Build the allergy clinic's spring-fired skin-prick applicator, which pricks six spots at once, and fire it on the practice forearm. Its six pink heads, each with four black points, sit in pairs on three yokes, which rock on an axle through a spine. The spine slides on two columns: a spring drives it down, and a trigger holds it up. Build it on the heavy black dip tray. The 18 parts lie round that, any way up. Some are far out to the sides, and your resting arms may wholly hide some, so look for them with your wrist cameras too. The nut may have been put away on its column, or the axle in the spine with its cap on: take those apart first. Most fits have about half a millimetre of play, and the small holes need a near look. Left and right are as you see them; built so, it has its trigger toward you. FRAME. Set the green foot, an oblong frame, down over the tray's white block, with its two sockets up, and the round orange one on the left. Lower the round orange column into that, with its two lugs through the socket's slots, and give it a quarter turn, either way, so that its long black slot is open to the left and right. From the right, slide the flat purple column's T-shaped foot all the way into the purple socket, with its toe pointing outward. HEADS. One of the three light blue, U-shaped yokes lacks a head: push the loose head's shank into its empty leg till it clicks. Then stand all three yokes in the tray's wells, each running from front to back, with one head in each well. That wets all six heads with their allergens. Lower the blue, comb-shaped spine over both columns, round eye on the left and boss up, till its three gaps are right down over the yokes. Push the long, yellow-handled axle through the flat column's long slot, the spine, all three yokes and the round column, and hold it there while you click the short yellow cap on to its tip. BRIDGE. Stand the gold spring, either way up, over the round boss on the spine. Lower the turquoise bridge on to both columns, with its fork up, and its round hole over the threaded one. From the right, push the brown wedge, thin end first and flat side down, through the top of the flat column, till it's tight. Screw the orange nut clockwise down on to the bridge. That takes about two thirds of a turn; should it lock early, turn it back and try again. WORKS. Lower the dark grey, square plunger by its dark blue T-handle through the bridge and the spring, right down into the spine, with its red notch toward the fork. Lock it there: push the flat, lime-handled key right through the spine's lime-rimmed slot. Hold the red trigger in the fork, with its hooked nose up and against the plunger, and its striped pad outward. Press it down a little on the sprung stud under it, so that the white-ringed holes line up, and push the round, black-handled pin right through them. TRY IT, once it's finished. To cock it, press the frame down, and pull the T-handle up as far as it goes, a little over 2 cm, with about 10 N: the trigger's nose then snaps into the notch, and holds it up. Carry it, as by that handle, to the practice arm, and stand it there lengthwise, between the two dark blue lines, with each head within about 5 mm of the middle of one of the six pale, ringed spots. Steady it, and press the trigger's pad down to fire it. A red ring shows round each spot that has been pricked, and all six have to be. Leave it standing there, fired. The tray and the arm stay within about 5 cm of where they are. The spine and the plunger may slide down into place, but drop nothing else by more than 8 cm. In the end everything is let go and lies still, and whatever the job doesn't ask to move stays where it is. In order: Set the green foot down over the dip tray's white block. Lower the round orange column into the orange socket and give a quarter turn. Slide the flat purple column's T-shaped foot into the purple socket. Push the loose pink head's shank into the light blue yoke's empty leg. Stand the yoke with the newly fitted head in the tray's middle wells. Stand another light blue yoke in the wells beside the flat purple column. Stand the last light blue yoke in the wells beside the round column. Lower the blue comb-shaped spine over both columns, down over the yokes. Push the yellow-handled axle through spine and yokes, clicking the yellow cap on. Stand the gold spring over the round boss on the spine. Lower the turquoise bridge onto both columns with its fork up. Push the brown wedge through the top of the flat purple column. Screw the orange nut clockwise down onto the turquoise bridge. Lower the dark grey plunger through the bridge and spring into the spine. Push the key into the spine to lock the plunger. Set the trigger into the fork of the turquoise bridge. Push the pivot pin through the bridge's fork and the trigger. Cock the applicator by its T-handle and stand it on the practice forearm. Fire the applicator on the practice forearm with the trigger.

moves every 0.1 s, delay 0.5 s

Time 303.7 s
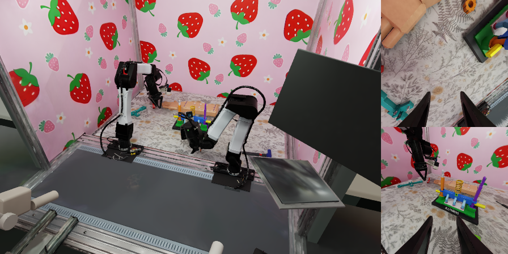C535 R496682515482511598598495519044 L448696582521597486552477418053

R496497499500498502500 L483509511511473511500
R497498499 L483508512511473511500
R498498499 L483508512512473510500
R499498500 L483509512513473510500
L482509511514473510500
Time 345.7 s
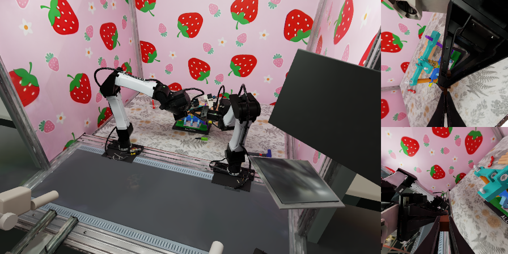C535 R501670527405500531520576562016 L495674526542566562527556422005

hold
hold
L501501500499500500524
L501500500499500500524
L501500500499501500517
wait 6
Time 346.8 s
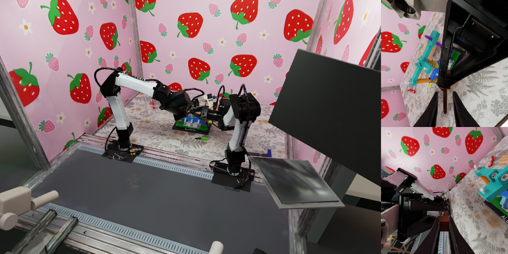C535 R501670527405500531520576562016 L495674526542566562526556421027

hold
hold
hold
hold
hold
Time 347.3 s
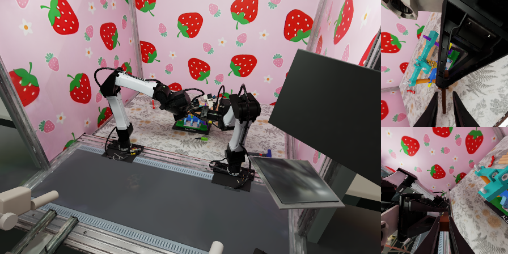C535 R501670527405500531520576562016 L495675525543567561525556421027

L495498498500499501500
L490498496500498503500
L485494490500499505500
L481488486500500506500
L479481485498503509500
L475478489497505513500
R504502496494500500490 L475474497494507517519
R509504493489500500490 L474472501491509520519
R520501486483501502490 L477474507488511521510
